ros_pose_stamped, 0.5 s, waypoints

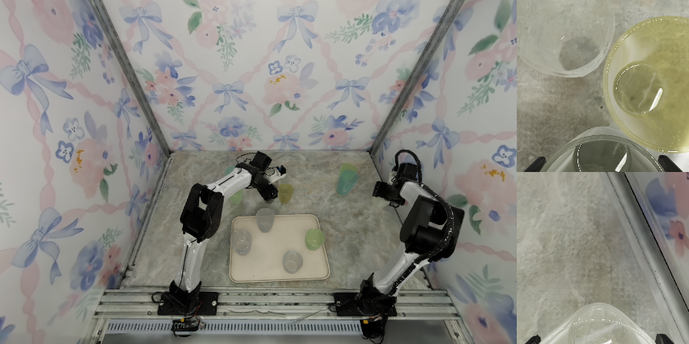R 414 -499 69, 46 -20 -86, -39 -92 0, 73. L 436 8 69, 25 -44 -86, -87 -49 -1, 73. Camera -123 58 873, 64 1 -77, 1 -100 0
right_pose: {position: {x: 0.4144, y: -0.4992, z: 0.0693}, orientation: {x: 0.945, y: -0.194, z: 0.257, w: 0.053}}
right_gripper: {position: 0.0731}
left_pose: {position: {x: 0.4363, y: 0.0080, z: 0.0692}, orientation: {x: 0.832, y: -0.489, z: 0.229, w: 0.130}}
left_gripper: {position: 0.0726}

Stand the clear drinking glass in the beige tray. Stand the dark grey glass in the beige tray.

right_pose: {position: {x: 0.4064, y: -0.4792, z: 0.1297}, orientation: {x: 0.947, y: -0.170, z: 0.267, w: 0.049}}
right_gripper: {position: 0.0320}
left_pose: {position: {x: 0.4342, y: 0.0099, z: 0.1407}, orientation: {x: 0.830, y: -0.489, z: 0.237, w: 0.127}}
left_gripper: {position: 0.0319}
